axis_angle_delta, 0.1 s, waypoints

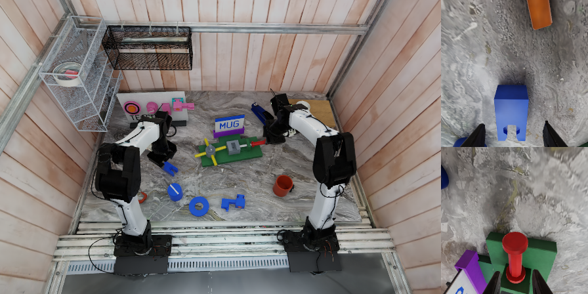R 411 -183 81, 20 22 -96, -96 -17 -24, 31. L 320 248 57, 0 0 -100, 81 -59 0, 53. Camera -180 50 950, 54 -3 -84, -3 -100 2

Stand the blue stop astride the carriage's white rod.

right position: 0.0 -0.1 -0.1; rotation: 0.19 -0.65 -0.73 0.7; gripper: 3.2
left position: -0.3 0.1 -2.4; rotation: -0.34 0.12 -0.93 0.8; gripper: 5.3
